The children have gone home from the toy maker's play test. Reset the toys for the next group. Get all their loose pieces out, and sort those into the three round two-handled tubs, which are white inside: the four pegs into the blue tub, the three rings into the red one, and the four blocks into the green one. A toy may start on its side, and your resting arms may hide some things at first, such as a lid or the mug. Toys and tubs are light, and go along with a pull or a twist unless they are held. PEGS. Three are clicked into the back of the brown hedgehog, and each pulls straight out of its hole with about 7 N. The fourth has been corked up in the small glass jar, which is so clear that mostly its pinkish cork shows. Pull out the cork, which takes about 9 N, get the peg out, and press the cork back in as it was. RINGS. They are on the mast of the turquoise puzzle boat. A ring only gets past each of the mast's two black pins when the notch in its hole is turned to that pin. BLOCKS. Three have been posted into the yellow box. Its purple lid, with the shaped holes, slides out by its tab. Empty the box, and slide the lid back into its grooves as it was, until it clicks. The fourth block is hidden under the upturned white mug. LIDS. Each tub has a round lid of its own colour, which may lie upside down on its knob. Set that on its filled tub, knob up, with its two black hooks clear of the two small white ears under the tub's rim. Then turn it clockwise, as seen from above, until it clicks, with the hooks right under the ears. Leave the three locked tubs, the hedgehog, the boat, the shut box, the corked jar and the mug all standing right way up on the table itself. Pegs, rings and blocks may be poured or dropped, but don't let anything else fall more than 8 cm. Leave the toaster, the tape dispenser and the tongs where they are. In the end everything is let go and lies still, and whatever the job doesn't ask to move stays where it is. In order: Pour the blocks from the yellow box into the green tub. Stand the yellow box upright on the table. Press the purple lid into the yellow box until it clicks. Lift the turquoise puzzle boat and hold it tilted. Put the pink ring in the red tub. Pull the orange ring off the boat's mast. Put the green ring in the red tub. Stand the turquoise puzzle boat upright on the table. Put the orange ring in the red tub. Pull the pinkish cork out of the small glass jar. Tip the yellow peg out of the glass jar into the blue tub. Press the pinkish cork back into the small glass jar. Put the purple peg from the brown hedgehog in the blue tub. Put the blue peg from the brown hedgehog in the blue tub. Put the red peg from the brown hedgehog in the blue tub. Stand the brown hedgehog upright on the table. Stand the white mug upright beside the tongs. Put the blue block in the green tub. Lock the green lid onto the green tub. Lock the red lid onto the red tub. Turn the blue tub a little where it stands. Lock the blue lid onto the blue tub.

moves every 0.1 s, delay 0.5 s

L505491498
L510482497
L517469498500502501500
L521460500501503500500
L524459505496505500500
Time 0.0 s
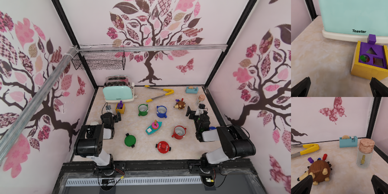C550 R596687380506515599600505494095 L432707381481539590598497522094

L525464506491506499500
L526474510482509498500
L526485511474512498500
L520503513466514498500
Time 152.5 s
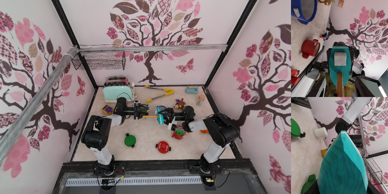C550 R525673350400501498498404528058 L509674362599508507505406533045

hold
hold
L506500502
L512500503499499499500
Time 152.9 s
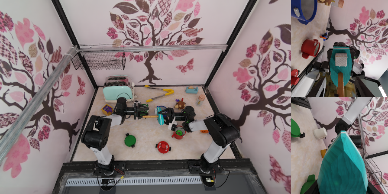C550 R525672350400501498499404527058 L509675362599508507505406533045

L521500504
L528501505500500498500
L529505505
L527506508500499499500
L522502509
L520499508502500499500
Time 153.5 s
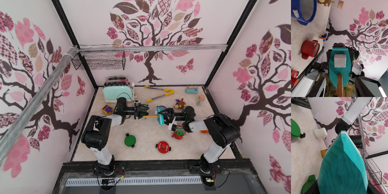C550 R525672349400501498498404527058 L511673363599507508504405532045

L513500508
L508502507
L505504507
L504504507
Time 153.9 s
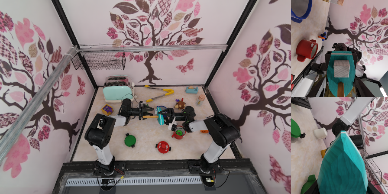C550 R525672349400501498498404527058 L519675361600507507504405532045

L504504506
L504504506
L504503505
L503501503
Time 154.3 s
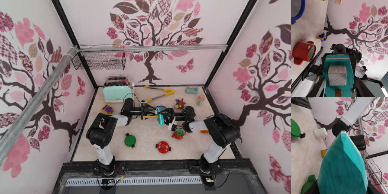C550 R525672349400501498498404527058 L521674362600506506504405531045

hold
hold
hold
hold
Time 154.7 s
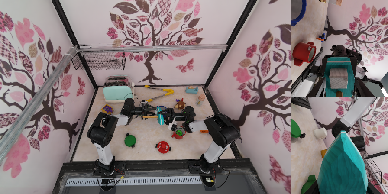C550 R525672349400501498498404527058 L522675363600506507504405532045

L500501500500500500460
L500501500500500500460
L500500500500500500475
L500500499500500500475
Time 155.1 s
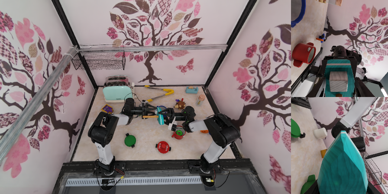C550 R525672349400501498499404527058 L522675364600506507504405531045

L500500499500500500475
hold
hold
hold
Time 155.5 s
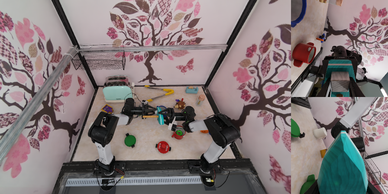C550 R525672349400501498499404526058 L522675364600506507504405532026

hold
R500501500500500500520
R500501500500500500520
R500501500500500500518
hold
R500502500
R500502501
R510503498498498499500
R521504496498497499500
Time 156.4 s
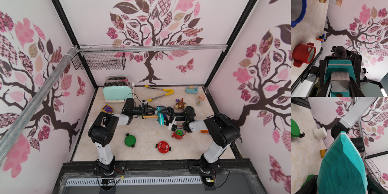C550 R525672349400501498499403526076 L522675364600506507504405532026

R531504498499499499500
R536502502501501500500
R524498500 L489497505505497502490
R511496497 L479495509509494503490
R503497496 L461491515514489507490
R501499497 L444485521518484511490
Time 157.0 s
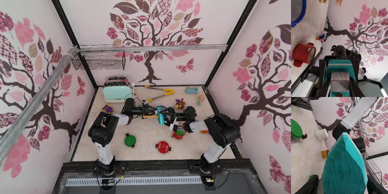C550 R530673349400502497498404528076 L522675364600506507504405532026

L434483522520482515490
L432488519518482519490
L433496515516483524490
L432499512514484527490
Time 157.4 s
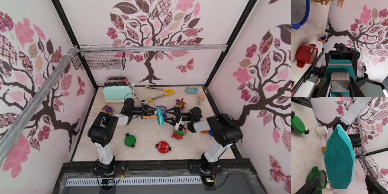C550 R536673350400501499499404527076 L518676365599509511505404528026

L428503504513486533490
L424506498512488538490
L422511488509493544490
L422515478506497548490
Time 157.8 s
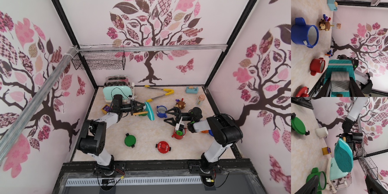C550 R536673350400501498498404526076 L496672374592519535516402512026

L425520464501504551490
L428523452496508554490
L438525440490515553490
L445525432485520551490
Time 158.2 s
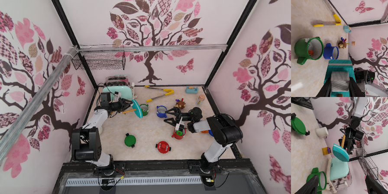C550 R536673350400501498498404526076 L472673379573542554547412505026

L458527425480524545490
L467527422477525540490
L479529422476525532490
L488532422474524526490
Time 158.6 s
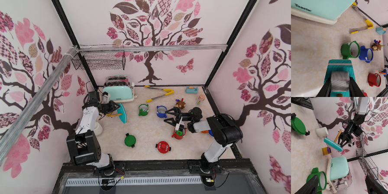C550 R536673349400501498498404526076 L448682370544572553584446505026

L497533428475522520490
L503531434477520516490
L505528445481517511490
L505525453484513508490
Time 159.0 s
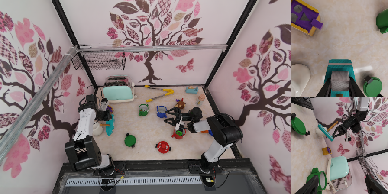C550 R536673349400501498498404526076 L436691351518593532598484491026

L504523465488509505490
L503522473491507504490
L501518483494504502490
L500515488496503502490
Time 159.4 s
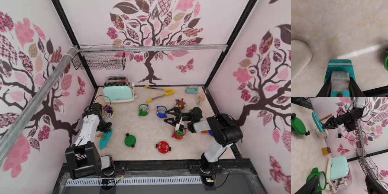C550 R536673349400501498498404526076 L436703332506599509596497473026

L500512491497502501490
L500512491497502501490
L500510490496502500490
L500509490495501500490
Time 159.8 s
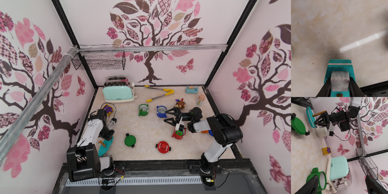C550 R536673349400501498498404526076 L438711324503600500594497466026

L501507488494501500490
L501506488494501500490
L500506488494501500519
L500505488494501500519
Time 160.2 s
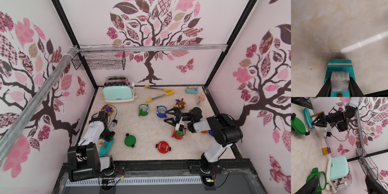C550 R536673349400501498498404526076 L437714325502600503594499466026

L500505488494501500517
L501502487494501500500
L501501488495501500500
L501501490496501500500
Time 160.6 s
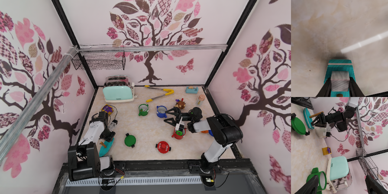C550 R536673349400501498498404526076 L437715325502600503594499466026

L501500492497501500500
L501500495
L500499498
hold
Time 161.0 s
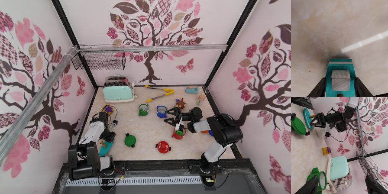C550 R536673349400501498498404526076 L437716325501600502594499465043

hold
hold
hold
R498499511490507500500 L499490502
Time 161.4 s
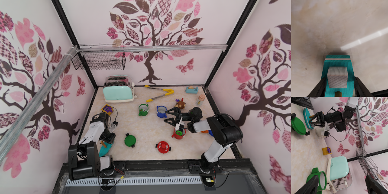C550 R536673349400501498498404526076 L437716322501600499594498465043

R496498522480513500500 L498480503
R498500537464522500500 L496468505
R499503547451527500500 L495460507
R505508550445530500500 L496465504
R510512550443532499500 L496473500
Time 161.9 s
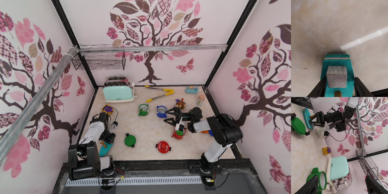C550 R536673350400501499499404528076 L437716322502600498593498464043

R518520544442533498500 L498484497
R524525539442534498500 L498490498
R532530532442536497500 L498494500
R539532527443538496500 L498494502
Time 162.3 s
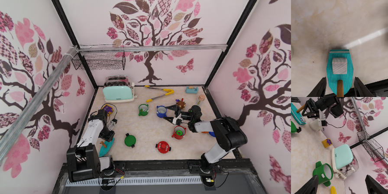C550 R536671360402505521508420560076 L437706325501600500593499463043

R547533518445540494500 L497494504
R553534512446542493500 L497494505
R560535501448543490495 L498495505
R565534493449545488495 L499497503
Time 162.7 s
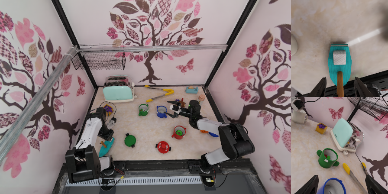C550 R540674373414525543532460586076 L437704323502600497593497463043

R570533482451545485500
R572532474452545483500
R573532465455544480500
R573529458457544477500
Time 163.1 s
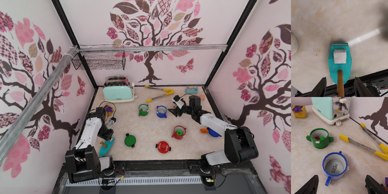C550 R554681380437556553564500577075 L436703324501600498593498464043

R572521451461541474500
R571514449464540471500
R567509447467536469500
R562507446469533467500
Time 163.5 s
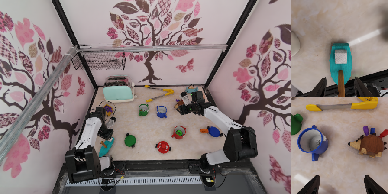C550 R574687378471585543592513537072 L436702324501600499593498464043

R550505449473526470500
R541504454477521472500
R527503464482514479500
R518505471485509484500
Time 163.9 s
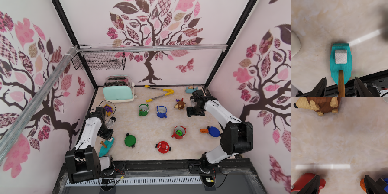C550 R594693366507599514600494496072 L436702324501600499593498464043

R511505479488505490500
R507504486491502494500
R505502491494501496500
R504502492494500497500
